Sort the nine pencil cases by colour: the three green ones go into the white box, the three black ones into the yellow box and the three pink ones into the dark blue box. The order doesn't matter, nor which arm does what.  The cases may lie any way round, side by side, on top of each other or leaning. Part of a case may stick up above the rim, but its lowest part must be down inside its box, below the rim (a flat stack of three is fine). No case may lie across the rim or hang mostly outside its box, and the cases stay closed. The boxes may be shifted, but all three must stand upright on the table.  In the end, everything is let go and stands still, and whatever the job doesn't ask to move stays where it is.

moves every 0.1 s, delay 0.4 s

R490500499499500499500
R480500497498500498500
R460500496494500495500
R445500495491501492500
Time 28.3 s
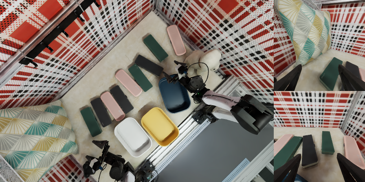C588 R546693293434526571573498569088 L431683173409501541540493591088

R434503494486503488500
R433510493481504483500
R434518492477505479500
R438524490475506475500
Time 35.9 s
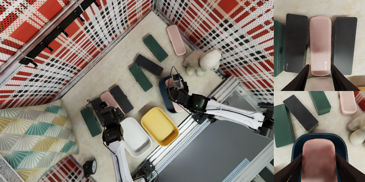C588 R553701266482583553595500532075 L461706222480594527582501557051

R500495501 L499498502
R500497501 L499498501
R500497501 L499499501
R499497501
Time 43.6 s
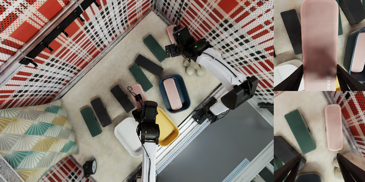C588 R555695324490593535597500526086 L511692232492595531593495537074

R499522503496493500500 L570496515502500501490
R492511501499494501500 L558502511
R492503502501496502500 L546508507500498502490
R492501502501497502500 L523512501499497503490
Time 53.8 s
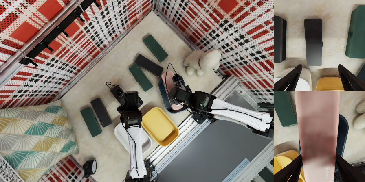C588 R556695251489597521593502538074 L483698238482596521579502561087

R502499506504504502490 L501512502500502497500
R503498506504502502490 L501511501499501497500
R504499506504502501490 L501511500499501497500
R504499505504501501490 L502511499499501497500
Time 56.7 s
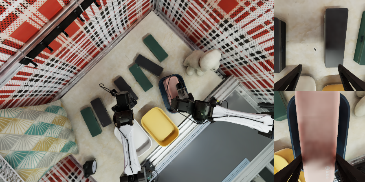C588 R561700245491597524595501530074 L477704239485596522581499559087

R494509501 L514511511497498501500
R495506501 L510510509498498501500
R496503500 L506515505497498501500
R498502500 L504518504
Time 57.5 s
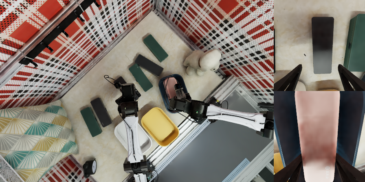C588 R561708245491597524595501530074 L482706249485596523580498560087

L504507504
L504507504
L504507503
L504506503
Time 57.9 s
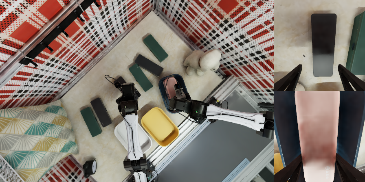C588 R561709245491597524595501530074 L482709249485597521580499561087

L503504503
L502501502
hold
L499498501
L499498501
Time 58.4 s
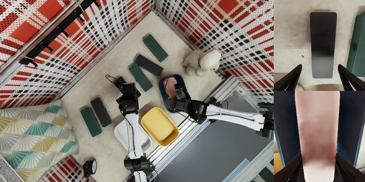C588 R561709245491597524595501530074 L483710250484597521579500561087

hold
hold
hold
hold
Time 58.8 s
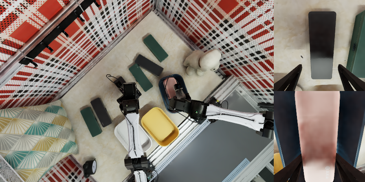C588 R561709244491597524595501531074 L483711250484596521579500561087

L499510502
L498519505500501499500
L497525506
L497527506
L498521504
L499516502
L499510500
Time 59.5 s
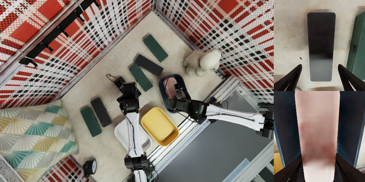C588 R561709245491597524595501530074 L483713251484596522579500561087

L499507498
L500506497
L500506496
L500506495
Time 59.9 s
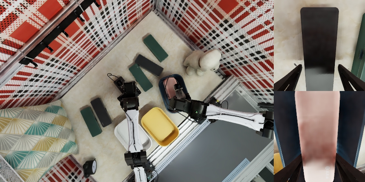C588 R561709245491597524595501530074 L483718253484596522579500561087

L500506495
L500505496
L499501498
R500500500500500499514 L499499500501500499465
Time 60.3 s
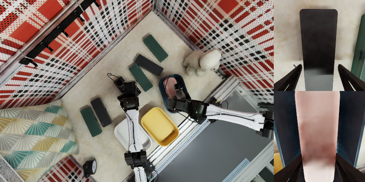C588 R561709245491597524595501530074 L483718254483596523579499561087

R500500500500500499513 L498499500501500500466
R500499500500500499511 L499499500501500500481
L499498500501500500486
L499498499500500500486
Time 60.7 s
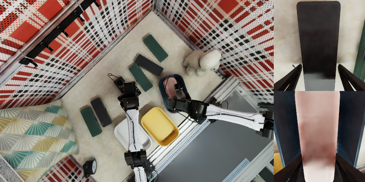C588 R561709244491597524595501530075 L483720253484596521580500560079

R499498500 L499498500500500500486
R499487500 L499487499
R498476500 L499476499
R495459505501498501500 L504453494
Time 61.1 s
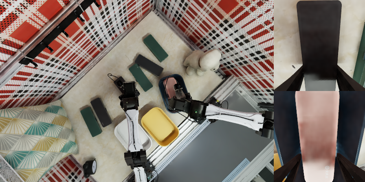C588 R561709244492597524595500530086 L483720253485596522580499560068

R494446509501496501500 L508431492
R483454527501490500500 L525425475502499500490
R475469543500483498500 L540423459503498500490
R466492555500475496500 L556435444503497500490
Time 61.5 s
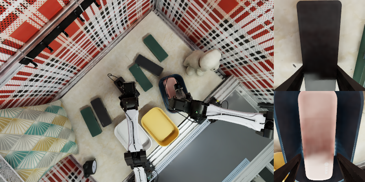C588 R560706245493597524595500531086 L483719252485597520580500560068

R458505559499467496500 L565448443505497501490
R449507560499461499500 L565469445505496501490
R442504563500458502500 L561483446505494501490
R439504563501459504500 L557488448505492502490
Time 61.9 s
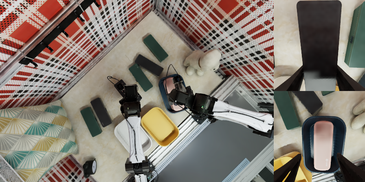C588 R553691256489596525593502536086 L488704243486597518580501560068

R441508561501461504500 L556487448507492502490
R451516550501468503500 L556484450508492501490
R460523539500474503500 L555484449508491501490
R475524520500482502500 L546490456507491501490
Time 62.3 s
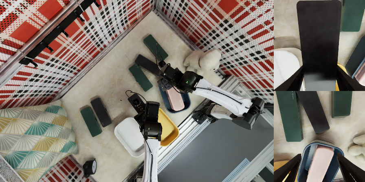C588 R540694277488597519579498561086 L510697221487598516581502559067

R483520510500488503500 L537499462506491501490
R488510503500493504500 L520506476505491501490
R490504502500496504500 L509508489505492501490
R493504501499498503500 L502501500506493501490
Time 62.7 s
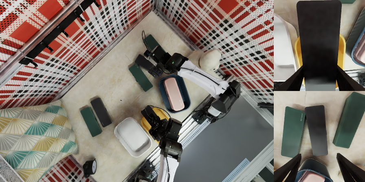C588 R527701295483597516560498580086 L530696203486597518581501559067

R494505501499498502500 L500494504506495501490
R494505501 L499491505505497501490
R494505501 L498491503504498502490
R495503501 L498491502504498502490
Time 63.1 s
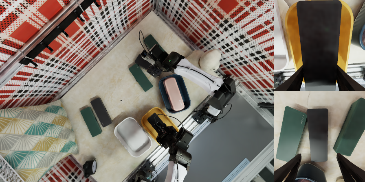C588 R524703297481597515554498584086 L538701193485597517578501562067

R496500501 L498491501504498502490
R498499501 L498491501503499502490
L499492500
L500494500
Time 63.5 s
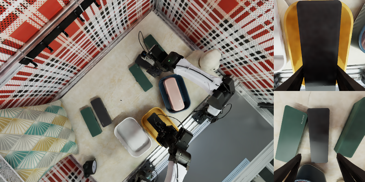C588 R524705296481597514553498585086 L539701194485597519577499564067

L501496500
L501497500
L501497501
L501498502
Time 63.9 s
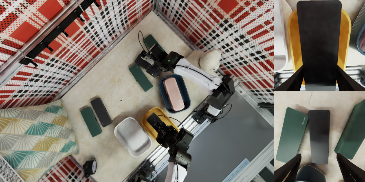C588 R523705297479597514553499585086 L538700194483596521576499565067

hold
hold
hold
hold
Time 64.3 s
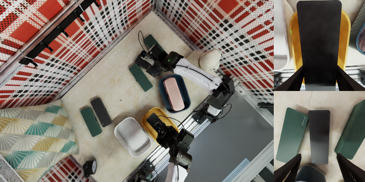C588 R523705297479597514553499585086 L538699194483596521576499565067

R501510500 L501514499
R501520500 L502527499
R502532500 L502542498
R502540500 L501552498
R501538501 L502550500
R499531502 L503545502
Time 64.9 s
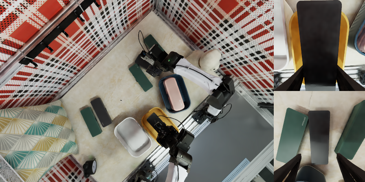C588 R523705297479597514553499585086 L538700195483596522576498565067

R498520502 L503532503
R498512502 L503523503
R499508501 L502517501
R501507499 L500516498
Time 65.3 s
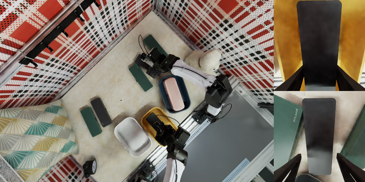C588 R524715296480597513553500585086 L538711193483596521576499565067

R503507498 L498515495497500501490
R504508497 L497515494496501501490
R504508497 L497515493496501502490
R503506498 L497515493496500502490
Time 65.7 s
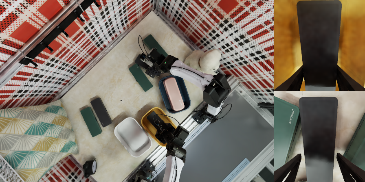C588 R522718297478596515553499585086 L539715196485596524576496565067

R502504499 L497513494497500501490
R501502500 L499508496
R501501500500501500465 L500503499499500500515
R500500500500501500465 L501500501500500499515
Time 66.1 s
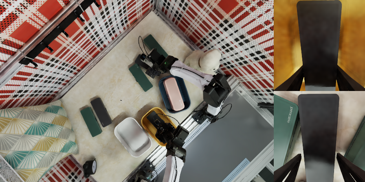C588 R523719297479597514553499585086 L539716195484596523576497565067

R500500500500501500482 L501500501500500499512
R500500500500501500485
R500500500500501500485
R500500500500500500485
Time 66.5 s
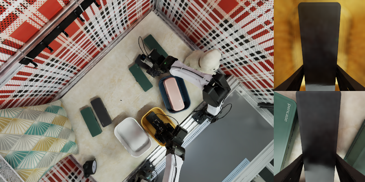C588 R523720297479597514553499585069 L538719194483596521576499565075

R500488500 L501489499
R500476500 L501478499
R501450499500501500490 L500454499
R500425500 L500433499501501500500
R500409491502503502490 L492421500501502500500
